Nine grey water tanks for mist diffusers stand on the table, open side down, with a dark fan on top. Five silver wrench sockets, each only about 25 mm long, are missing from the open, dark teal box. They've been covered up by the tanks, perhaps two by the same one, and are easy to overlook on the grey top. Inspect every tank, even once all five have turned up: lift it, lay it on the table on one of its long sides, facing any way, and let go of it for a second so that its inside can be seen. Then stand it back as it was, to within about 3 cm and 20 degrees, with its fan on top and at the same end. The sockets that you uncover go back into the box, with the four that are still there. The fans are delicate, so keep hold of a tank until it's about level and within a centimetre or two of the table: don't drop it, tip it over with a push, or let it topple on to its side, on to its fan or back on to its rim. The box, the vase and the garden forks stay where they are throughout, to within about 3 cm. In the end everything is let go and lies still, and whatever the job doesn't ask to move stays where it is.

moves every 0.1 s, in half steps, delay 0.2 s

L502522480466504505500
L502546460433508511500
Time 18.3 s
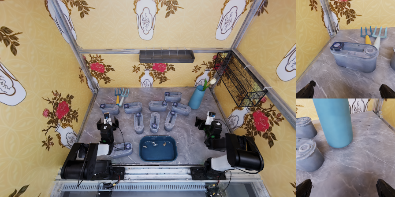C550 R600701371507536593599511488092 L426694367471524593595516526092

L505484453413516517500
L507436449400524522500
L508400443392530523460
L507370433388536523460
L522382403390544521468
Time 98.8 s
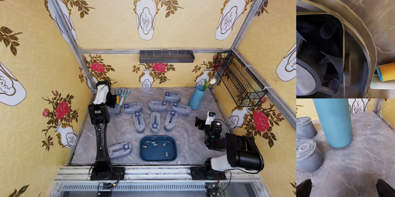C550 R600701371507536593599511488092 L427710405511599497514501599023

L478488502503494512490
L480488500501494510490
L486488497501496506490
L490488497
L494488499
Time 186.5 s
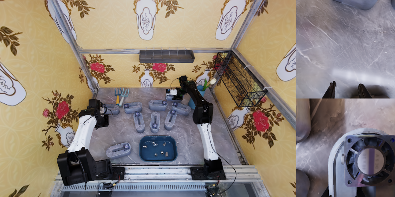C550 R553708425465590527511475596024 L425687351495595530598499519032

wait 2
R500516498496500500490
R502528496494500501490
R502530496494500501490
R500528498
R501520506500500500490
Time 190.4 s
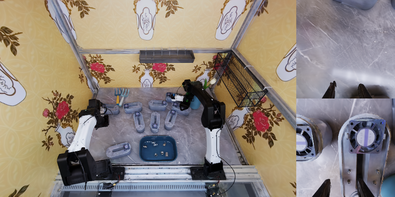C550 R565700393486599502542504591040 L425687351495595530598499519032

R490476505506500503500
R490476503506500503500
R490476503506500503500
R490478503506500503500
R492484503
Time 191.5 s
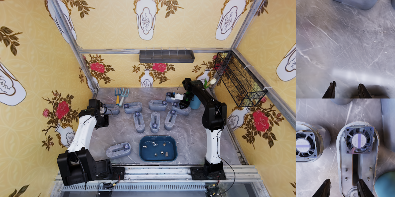C550 R563697393485599506542501591040 L425687351495595530598499519032

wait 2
R497524510504494500500
R496546519506486499500
R495564515504488500500
R495572507500492498500
R496576500496494498500
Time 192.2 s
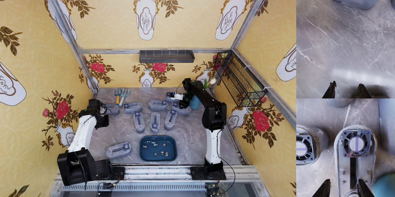C550 R563699395484598509540498592040 L425687351495595530598499519032

R494576499496496498500
R497574494494496499500
R499574488490496497500
R499560490490496497500
R499548490492496497500
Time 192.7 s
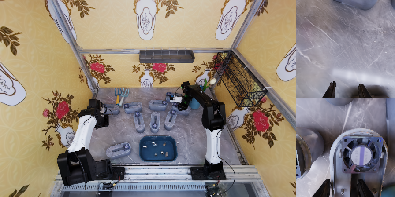C550 R562707395484598509539498592040 L425687351495595530598499519032

R501540492492496497460
R503536490492496497460
R503536490492498497477
R503534490492498497477
R503534490494498497477
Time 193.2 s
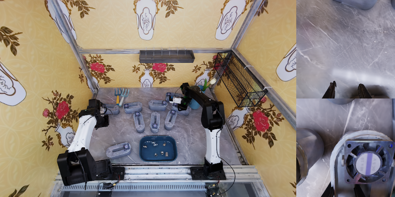C550 R562709395484598508538499592024 L425687351495595530598499519032

R506510475486498497490
R508486463479498496490
R509436465481498496490
R509390465481498496490
R516354460496500498490
R527342451508504501490
R550390396506510501490
R567414363508516503490
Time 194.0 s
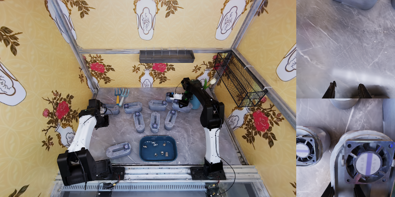C550 R563693391485599504537502593024 L425687351495595530598499519032

R571438348505528514490
R561450365504540524490
R536464414502554540490
R517474446497564553490
R503482474496570561490
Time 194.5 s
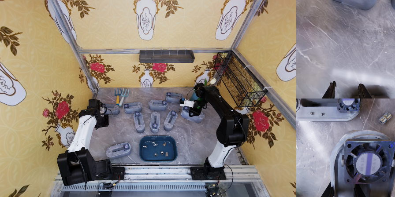C550 R575686363478598503552509585024 L425687351495595530598499519032

R498486482496570563490
R495484488498570564490
R494482497501568566490
R492482505501566568490
R493484509501564570490
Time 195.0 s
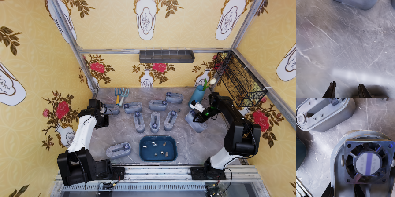C550 R578690358447584513577541549024 L425687351495595530598499519032

R491484515499560574490
R494482517502556576490
R494482523504552578490
R496486522502548580490
R498494520500540582490
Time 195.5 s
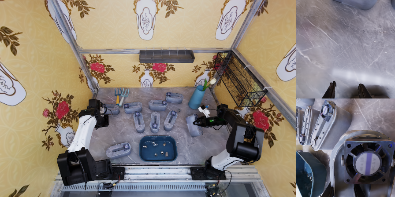C550 R579695357427562530568571518024 L425687351495595530598499519032

R502500518500534582490
R502504516499528574490
R501502512503522566490
R503500514505516552490
R507502513506512542490
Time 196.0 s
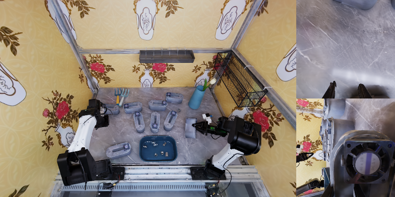C550 R579703356415530544531595497024 L425687351495595530598499519032

R509508511507506525490
R509518507505504512490
R506520501500502504490
R506524499
R506522497495502494490
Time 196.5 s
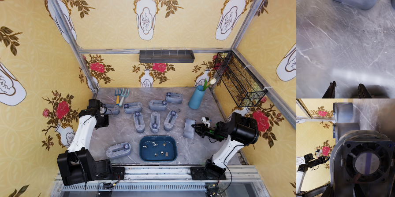C550 R579706358413510548510599498024 L425687351495595530598499519032

R506520499495502492490
R506518499493502491516
R506518497493502491516
R506518497493502491515
R506508497495502494500
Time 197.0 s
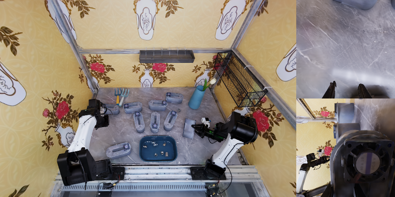C550 R579707358413511548511599498038 L425687351495595530598499519032

R504506498496502496500
R504506498496502496500
R520504496496510496500
R537498492498516496500
R550494493499522494500
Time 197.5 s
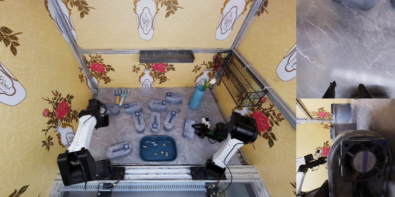C550 R580708357414511549510599496038 L425687351495595530598499519032

R554490495501522494500
R542488496503518494500
R530486499506512495500
R514484501508506497500
R508482503508502499500
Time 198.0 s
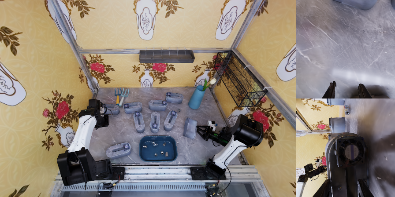C550 R590709355422516561512599490039 L425687351495595530598499519032

R504480504510500501500
R503478506510500501500
R503478508510500501500
R505478508510500501500
R503478508510500501500
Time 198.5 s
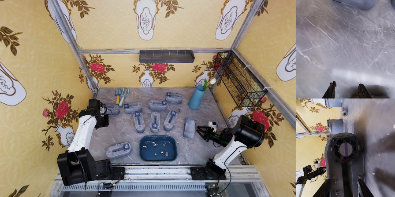C550 R590709355423517561513599489039 L425687351495595530598499519032

R503480506508500501500
R503484506506500503500
R500490504
R500494502
hold
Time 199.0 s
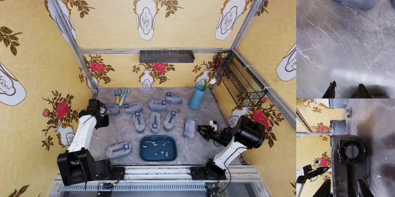C550 R591707356423515562513599493039 L425687351495595530598499519032

hold
hold
hold
hold
R499484494494502503500
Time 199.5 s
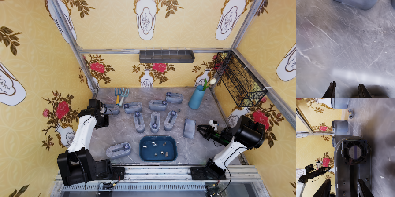C550 R591706356423513562512599493039 L425687351495595530598499519032

R501466488488504505500
R504446483485504493500
R508436483482504480500
R508444483479496452500
R506458481473490430500
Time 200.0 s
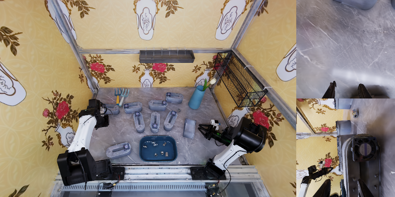C550 R591698355424516563514599491039 L425687351495595530598499519032

R508470481472486418507
R508480481471482412507
R510484481473480412500
R517486484477480410500
R521482490485480409500
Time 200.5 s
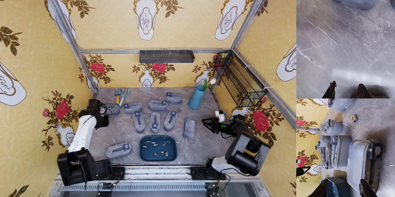C550 R592684355438557554563577491045 L425687351495595530598499519032

R524476496491478406500
R523472514499476408500
R521468530505476407500
R502476560514474416500
R484482584521470426500
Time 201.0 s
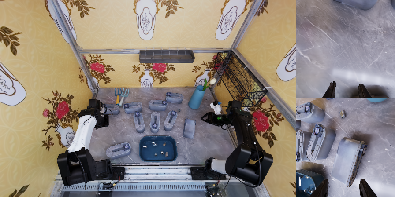C550 R589677357461581545591540507045 L425687351495595530598499519032

R462506620519472452500
R449524650517474472500
R446556658515480484500
R443574654517484490500
R447580636515488492500
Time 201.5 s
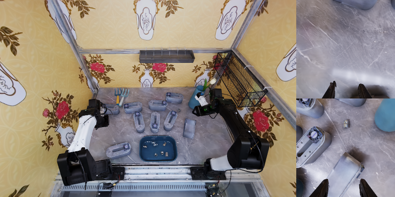C550 R576681375471587540593517532045 L425687351495595530598499519032

R451578630515490492500
R464560606515494492500
R476546583515498492500
R491528553513500493500
R498520540511502493500
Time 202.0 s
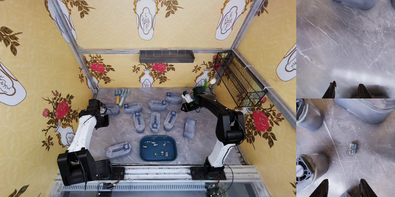C550 R566700392467588535590517541045 L425687351495595530598499519032

R501510532511504493500
R503506528509504493500
R502504524509504493500
R502504522507504493500
R504504522507504493500
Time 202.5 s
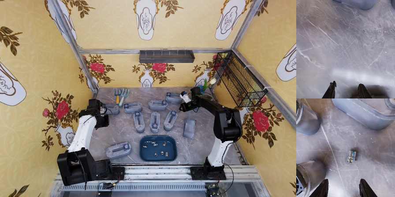C550 R565702394467587537589516542045 L425687351495595530598499519032

R504506520507504493500
R504504518506504495500
R503502514
R503500508
R500498504
